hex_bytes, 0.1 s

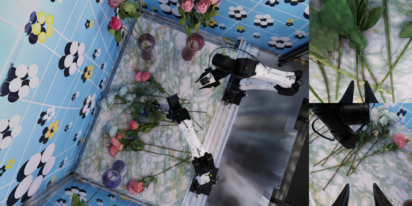R 236 976 159, -67 65 -36, -49 -1 87, 35. L 97 1144 34, -14 98 15, 28 -10 95, 16. Camera 1210, 0 100 6, 100 0 0

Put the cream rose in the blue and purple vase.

8008008008008008009D780380382B800800800D78
